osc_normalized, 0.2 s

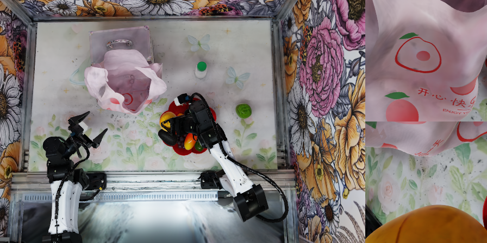R 228 -79 189, 20 77 -61, 29 -64 -71, 70. L 230 206 200, 72 -68 -17, -69 -72 -6, 94. Camera 36 -125 1410, 16 0 -99, -1 -100 0

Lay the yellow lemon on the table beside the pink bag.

[-0.064, 0.089, 0.031, 0.128, 0.033, 0.009, 0.38, -0.084, -0.123, 0.046, 0.014, -0.025, -0.138, -1.00]
